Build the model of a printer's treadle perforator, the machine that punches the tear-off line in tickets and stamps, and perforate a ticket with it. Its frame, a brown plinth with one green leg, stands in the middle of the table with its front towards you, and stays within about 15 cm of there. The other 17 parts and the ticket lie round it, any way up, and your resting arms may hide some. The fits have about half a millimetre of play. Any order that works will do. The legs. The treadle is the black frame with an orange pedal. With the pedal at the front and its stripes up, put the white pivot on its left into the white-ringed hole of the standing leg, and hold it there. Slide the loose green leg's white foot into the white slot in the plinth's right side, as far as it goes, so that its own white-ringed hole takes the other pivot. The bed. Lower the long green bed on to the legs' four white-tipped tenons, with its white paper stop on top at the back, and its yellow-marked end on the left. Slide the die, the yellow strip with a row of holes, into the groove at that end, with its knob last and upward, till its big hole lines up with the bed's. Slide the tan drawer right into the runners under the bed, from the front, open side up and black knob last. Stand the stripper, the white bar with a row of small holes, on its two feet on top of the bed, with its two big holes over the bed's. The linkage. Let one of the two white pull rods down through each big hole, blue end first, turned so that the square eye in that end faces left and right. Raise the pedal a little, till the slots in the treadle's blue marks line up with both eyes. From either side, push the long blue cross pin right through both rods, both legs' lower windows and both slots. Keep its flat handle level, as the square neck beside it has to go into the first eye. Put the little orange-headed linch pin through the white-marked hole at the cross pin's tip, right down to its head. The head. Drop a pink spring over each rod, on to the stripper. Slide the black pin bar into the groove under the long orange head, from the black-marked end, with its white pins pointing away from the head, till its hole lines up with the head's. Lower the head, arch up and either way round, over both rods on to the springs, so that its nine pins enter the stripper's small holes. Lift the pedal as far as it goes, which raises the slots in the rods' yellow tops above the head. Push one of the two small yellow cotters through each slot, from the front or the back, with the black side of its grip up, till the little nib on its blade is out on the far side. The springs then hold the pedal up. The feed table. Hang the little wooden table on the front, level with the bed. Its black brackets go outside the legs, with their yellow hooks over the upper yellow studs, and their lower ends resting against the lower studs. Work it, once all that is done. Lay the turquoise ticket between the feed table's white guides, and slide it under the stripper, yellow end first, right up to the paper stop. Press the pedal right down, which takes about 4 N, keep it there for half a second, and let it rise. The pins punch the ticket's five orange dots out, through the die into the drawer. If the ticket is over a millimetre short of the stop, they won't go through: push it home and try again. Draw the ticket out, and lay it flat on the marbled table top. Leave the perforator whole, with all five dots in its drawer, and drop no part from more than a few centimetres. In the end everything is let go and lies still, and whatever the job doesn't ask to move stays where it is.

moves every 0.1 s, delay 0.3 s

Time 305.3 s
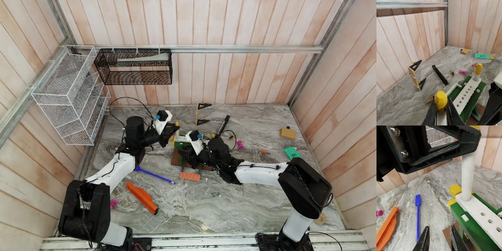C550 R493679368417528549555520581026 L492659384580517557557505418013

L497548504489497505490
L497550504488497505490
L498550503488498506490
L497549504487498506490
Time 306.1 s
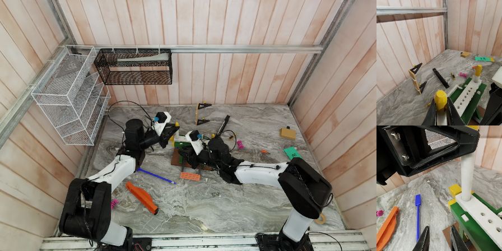C550 R493679368417528549555520581026 L492659384581512557557506418013

L497549503486497507490
L497550503486497507490
L497549503486497507490
L497549503486497507490
L497549503486497507490
L497550503486497507490
L497550503486497507490
L500500500500500500490
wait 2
L500502501
L497503503495498502490
L494503505490496504490
L495503504489497504490
L498504501490497504490
L499504500493498503490
L499504500494498502490
L496505502494497502490
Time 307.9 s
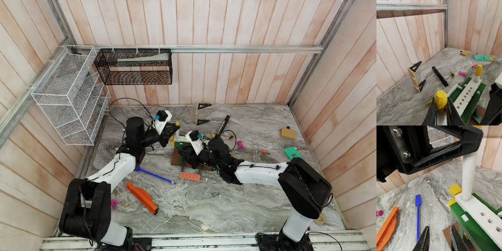C550 R493679368417528549555520581026 L492659385581516557557504418013

L495505503494497502490
L494506503494497502490
L495506502494498502490
L495509501495498502490
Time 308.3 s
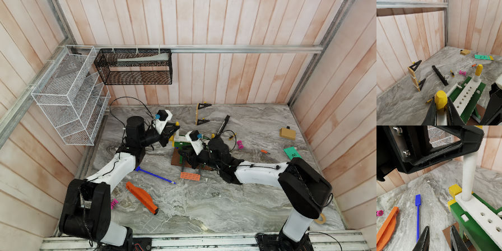C550 R493679368417528549555520581026 L493659385581517557557503418013

L495513501495498502490
L495516501495498502490
L495520501495498502490
L496524501495498502490
L497527500494498502490
L497531501493498502490
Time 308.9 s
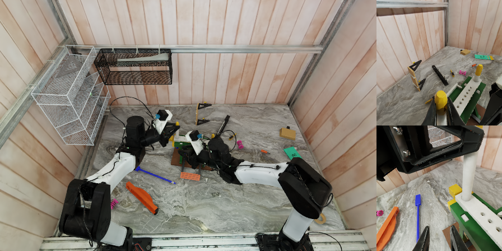C550 R493679368417528549555520581026 L493659385581517557557503418013

L498535502492498502490
L498535502492498503490
L498538502491498503490
L498541503490498504490
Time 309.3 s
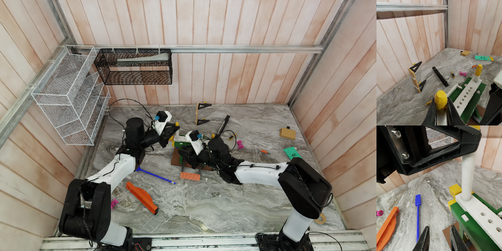C550 R493679368417528549555520581026 L492659384581514557557505418013

L498542504490498504490
L498545504489498505490
L497548504489498505490
L497550503488498505490
